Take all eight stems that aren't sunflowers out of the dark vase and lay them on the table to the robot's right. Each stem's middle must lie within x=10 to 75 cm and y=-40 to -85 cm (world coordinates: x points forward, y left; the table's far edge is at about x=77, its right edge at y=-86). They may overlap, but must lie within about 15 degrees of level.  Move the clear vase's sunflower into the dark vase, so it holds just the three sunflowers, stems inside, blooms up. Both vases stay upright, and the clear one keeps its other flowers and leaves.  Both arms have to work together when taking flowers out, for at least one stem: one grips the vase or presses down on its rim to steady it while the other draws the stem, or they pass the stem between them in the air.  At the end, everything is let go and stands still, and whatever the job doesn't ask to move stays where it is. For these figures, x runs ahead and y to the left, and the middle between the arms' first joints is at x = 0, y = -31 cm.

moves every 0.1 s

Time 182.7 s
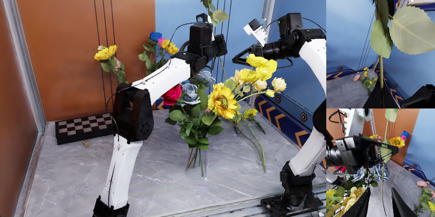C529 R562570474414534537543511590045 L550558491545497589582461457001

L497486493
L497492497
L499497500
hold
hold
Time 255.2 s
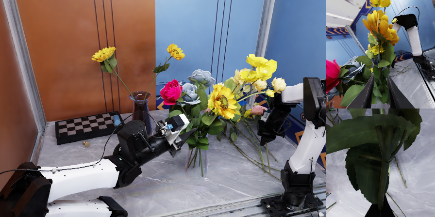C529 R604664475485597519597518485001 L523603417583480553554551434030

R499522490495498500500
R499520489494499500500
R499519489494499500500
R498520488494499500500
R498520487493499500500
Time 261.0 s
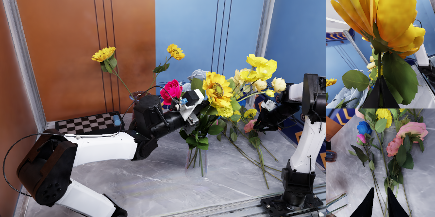C529 R603656494457580543589545506029 L534586425586477546551552431003

R493501528518491512500 L499471491497507500497
R492499529519491513500 L502475496494506502497
R494501524516492511500 L501481499494504502497
R495502524517492511500 L501476498494503501497
R494500525519491512500 L502478499493502502497
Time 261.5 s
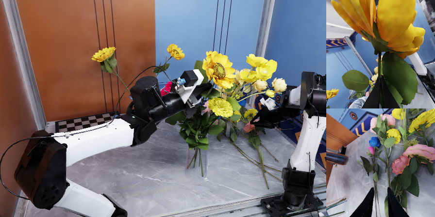C529 R601655504444564552581554522029 L534572423588475541548551429003

R495500520516492510500 L502484499493501503497
R494500521517491511500 L503478497494500502497
R493497522519490512500 L505479496494498503497
R494498518516491510500 L505485498495498503497
R492496520517490510500 L502480496497496502497
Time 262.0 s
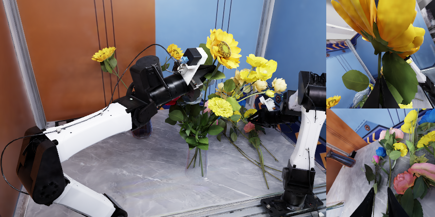C529 R600656512432547556572559538029 L535558420587474541549550428003

R490490523519489510500 L501480495497494502497
R491490520517490509500 L501485496497494502497
R486487522518489509500 L498479494499494501497
R480482523519487510500 L496478495500492500497
R483484520516489508500 L497484496500493501497
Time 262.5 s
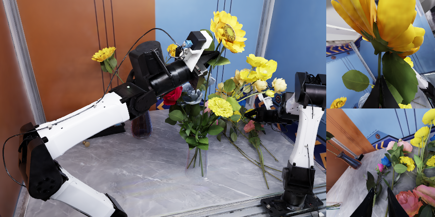C529 R597654520422529555561557556029 L536547416585471544553549431003

R474483519516487507500 L495479493500494500497
R466481518517485507500 L492478494500493500497
R468483516515487506500 L493480494500494500497
R465484513515487506500 L489478492499495498497
R464483511514487505500 L487479493497495498497
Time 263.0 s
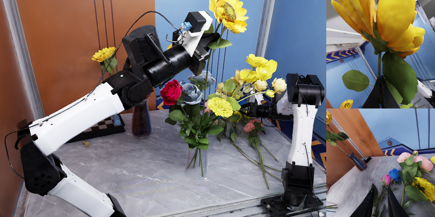C529 R586648527413514547547550573029 L533534411581466547558548435003

R461481512515487505500 L486477492496495497497
R457481510514487505500 L489486495497496498497
R456482506513488505500 L495499501497496501497
R456483505512488505500 L500510505497497503497
R468488503509492503500 L502511504497498504497
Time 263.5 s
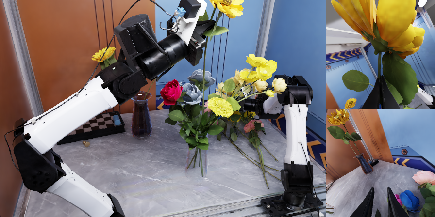C529 R569640531406503533531539587029 L529528408578463551563545436003

R469487501509492503500 L502509502498499503497
R467487499509492504500 L502508502498500503497
R460486500510491504500 L501506501
R467492498507493504500 L501504501
R467492496507493504500 L501502500
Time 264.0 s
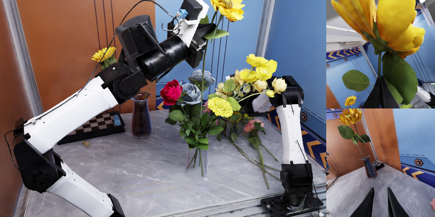C529 R555633531402496522520529594029 L530529409579466552562545436003

R467490496508493504500
R461487497509493505500
R468492496506494504500
R467492494506494505500
R467492494506494505500
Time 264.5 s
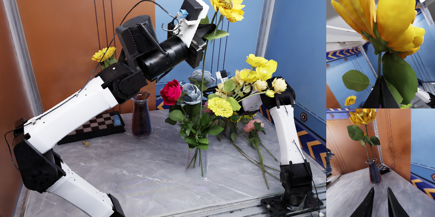C529 R543627529401491510508519598029 L530530409579466552562545436003

R464490494507494506500
R469493494505495505500
R473494494505496506500
R479496496503498506500
R482498498503498506500
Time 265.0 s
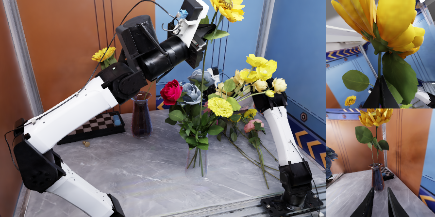C529 R532622526401485499498509600029 L530530409579466552562545436003

R482499497501499505500
R484500498501499505500
R487501499500500504500
R489502501500501504500
R490504502499501504500
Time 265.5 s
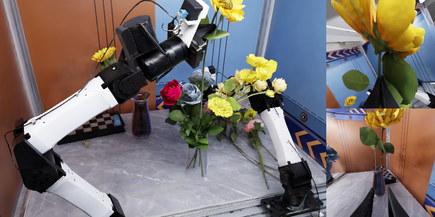C529 R527619524402483494493504600029 L530530409579466552561545435003

R489504502499501504500
R488504502499501504500
R491505502498501503500
R494506503497502503500
R496507504496502503500
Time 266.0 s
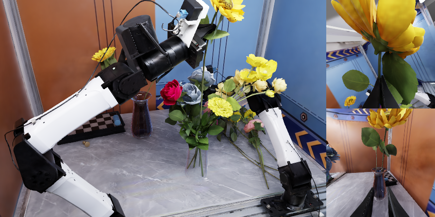C529 R524618523402481492492502600029 L530530409579466552561545435003

R497508505496502503500
R497508505496503502500
R497508505496503502500
R497507504497502502500
R498507502497501501500
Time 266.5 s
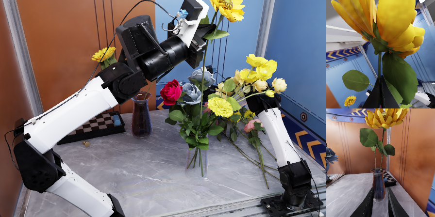C529 R524619524402479494493504600029 L530530409579466552562545435003

R499506501
R500501500
hold
hold
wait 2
L482485496498498496497
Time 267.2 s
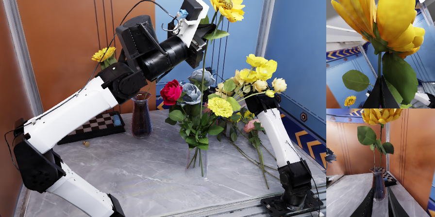C529 R523620524402479495494505600029 L530530409579466552562545435003

L464471493495496492497
L454451499496492486497
L449438505497489481497
L458445526500485482497
L470458543501482486497
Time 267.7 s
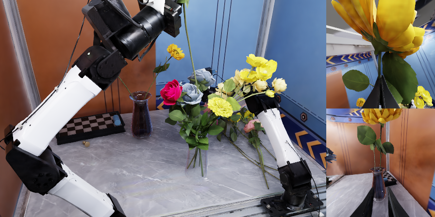C529 R523621524402479495494506600029 L511507410562449560578530445003

L487481555500483493497
L499496554498487498497
L498501547499490499497
L495496524501494499497
L489493520502495498497
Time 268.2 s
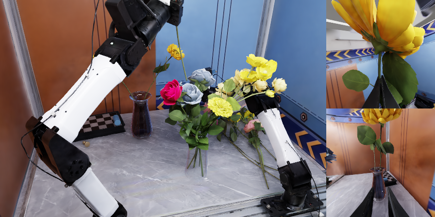C529 R523621524402479495494506600029 L510508433547451573588527461003

L485490520503494498497
L483493531502491499497
L493498525500494500497
L496504528498495502497
L493504530499495502497
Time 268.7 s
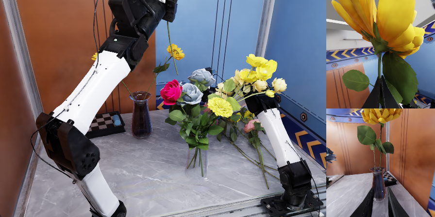C529 R523621524402479495494506600029 L504508445539451578592527471003

L487503536499492502497
L492502526499495501497
L494503526498496502497
L491503527499496502497
L487504534499494502497
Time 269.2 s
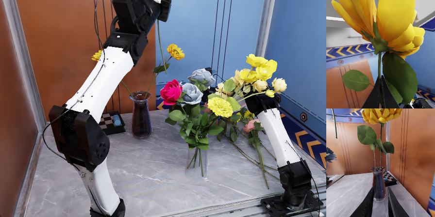C529 R523621524402479495493506600029 L499511459532454583594529480003

L492505527498496502497
L494507528498497502497
L492507529498496502497
L487507534498495503497
L492505526498496502497
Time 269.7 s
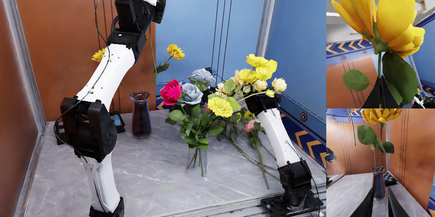C529 R523621524402479495493506600029 L494516473527458587594531486003

L493508527498496502497
L492510528497496503497
L487512534497495503497
L490510527498496503497
L493515527496497504497
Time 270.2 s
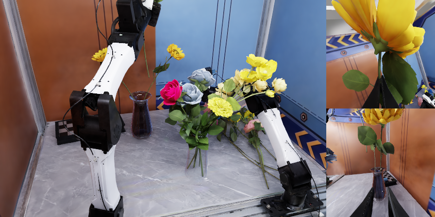C529 R523620524402479495493505600029 L489522485522463590594532490003

L493516527496497505497
L490519532495495505497
L493516525496496505497
L496522523495497505497
L497522519496497505497
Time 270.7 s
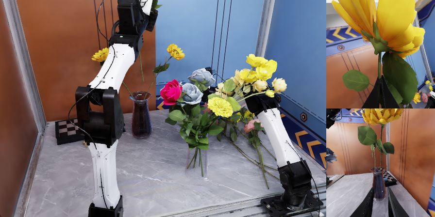C529 R523620524402479495493505600029 L486528494519468593593535492003

L496523519496497504497
L497525519496497504497
L499526517497498504497
L500524513498499503497
L500519509
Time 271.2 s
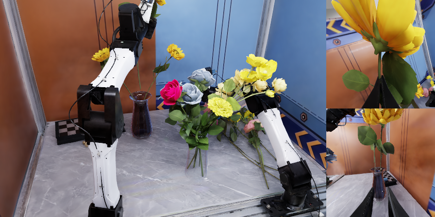C529 R523620524402479495493505600029 L485537499518474595593536492003

L500512505
L500506501
L500503499503500501497
L500503498503500501497
L499502497503500501497
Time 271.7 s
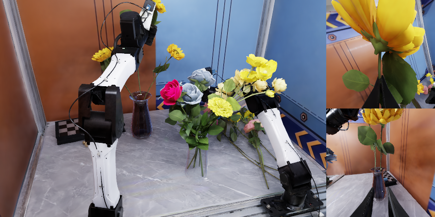C529 R523620524402479495493505600029 L485543502519475595593537491003

L499497496503499501497
L499492494504499501497
L499489492504499501497
L499490493504499501497
L499492493503499501497
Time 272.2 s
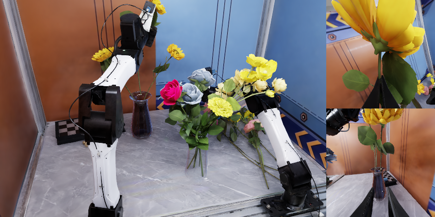C529 R523620524402479495493505600029 L485544502519474595593537492003

L499492493
L499493494
L500493494
L500496496
hold
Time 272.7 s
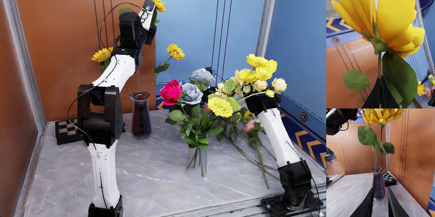C529 R523620524402479495493505600029 L485541500519471594592538493003

L501502501
L501503502
L501503502
L501503502
L501503502
L500503502
L500503502
L500503502
L500503502
L501509508498503501497
L502515514497506501497
L503528516496506501497
L502539518495504501497
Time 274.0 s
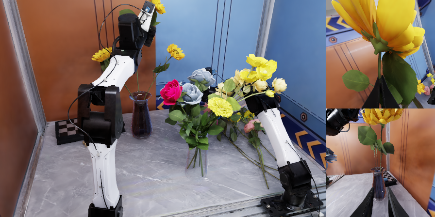C529 R523620524402479495493505600029 L485545502521473594592539491003

L502546516496504500497
L502543513498504500497
L501537509501503500497
L501531506503503499497
L503530503503503499497
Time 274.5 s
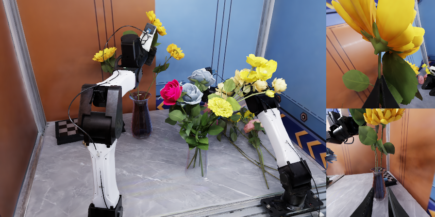C529 R523620524402479495493505600029 L486565506524481595591539485003

L504529501503503500497
L505529501504503501497
L507528500505504501497
L509528500505504502497
L510529501505504503497
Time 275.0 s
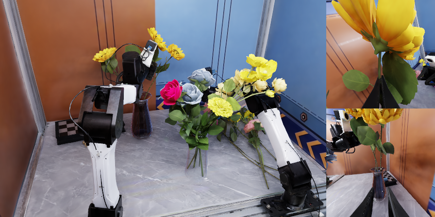C529 R523620524402479495493505600029 L486579506526481595590540483003

L510530502505503504497
L509526502505503503497
L508517501505503503497
L508512500505503502497
L507510500505503502497
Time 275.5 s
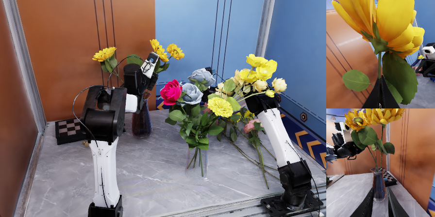C529 R523620524402479495493505600029 L488589506527480594588544483003

L507512500504503502497
L507513501502503502497
L507513501501502502497
L507511501502502502497
L507512501502502502497
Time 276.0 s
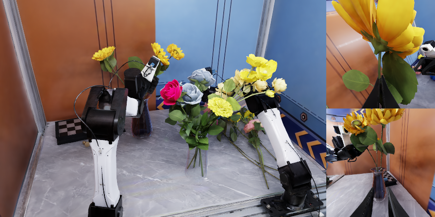C529 R523620524402479495493505600029 L488591505529478593588545484003

L506514502
L505513502
L505509502
L505506501
L505505501
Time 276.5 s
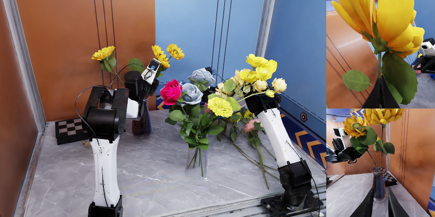C529 R523620524402479495493505600029 L489594505529478593587546484003

L505506502
L505506502
L505506502
L503504501
hold
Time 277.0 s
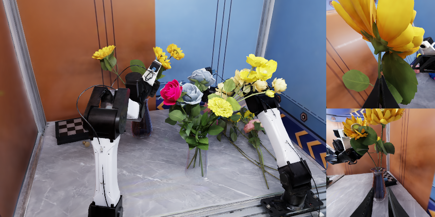C529 R523620524402479495493505600029 L490595506530478593587547483003

hold
hold
hold
L500500500500500500537
L500500500500500500537
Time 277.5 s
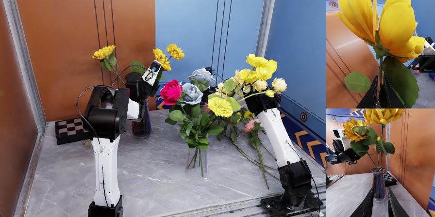C529 R523620524402479495493505600029 L490595506531478593587547483026

L499500500500500500526
L499501500
L495504490
L492506479
L489506468
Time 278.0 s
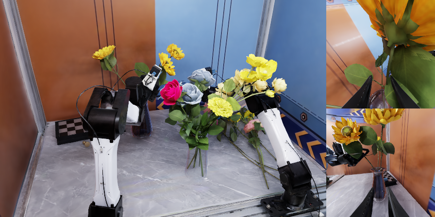C529 R523620524402479495493505600029 L490602503532482593586547480039

L487493461
L484483456506499499500
L484483457506499499500
L487487464505499499500
L492488471504499499500
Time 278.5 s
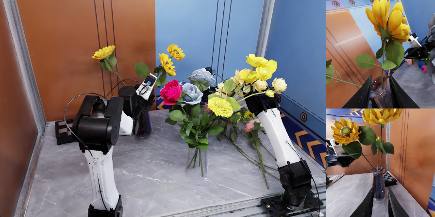C529 R523620524402479495493505600029 L486603488531482593586547480039

L495489475504500499500
L496489478503500499500
L497488480504500499500
L498488483504499499500
L499489485503499499500
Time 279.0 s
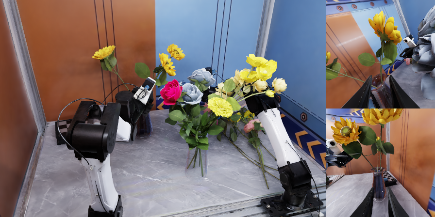C529 R523620524402479495493505600029 L485603481532481593586547481039

L499490486
L498489487
L499491487
L498492489
L498492492
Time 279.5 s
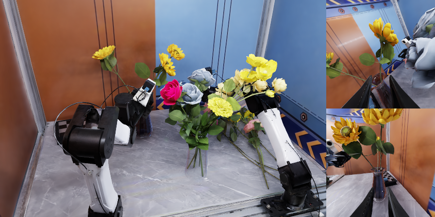C529 R523620524402479495493505600029 L485603477532480593586547480039

L497492495
L498492496
L498493497
L498492497
L498494497
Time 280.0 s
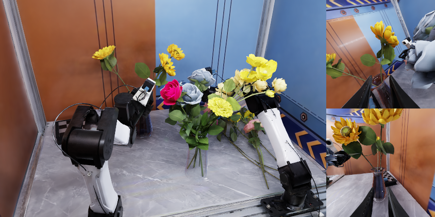C529 R523620524402479495493505600029 L485601476531478593586547482039

L498497498
hold
L500503501
L500503501
L500503501
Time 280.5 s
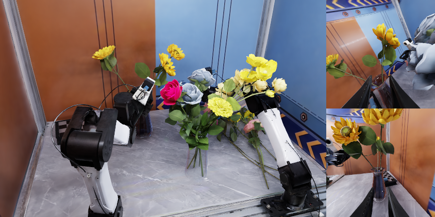C529 R523620524402479495493505600029 L485600476530478593587547483039

L500502501
hold
hold
hold
hold
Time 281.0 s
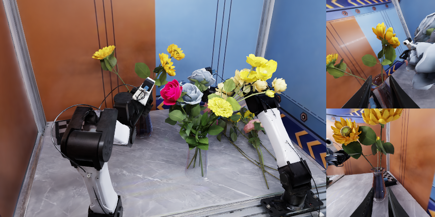C529 R523620524402479495493505600029 L485600476530478593587547483039

hold
hold
hold
hold
hold
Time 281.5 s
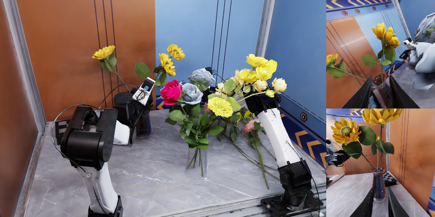C529 R523620524402479495493505600029 L485600476530478593587547483039

hold
hold
hold
hold
hold
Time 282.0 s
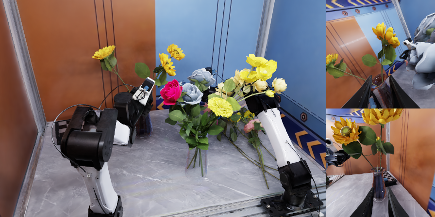C529 R523620524402479495493505600029 L485600476530478593587547483039

done
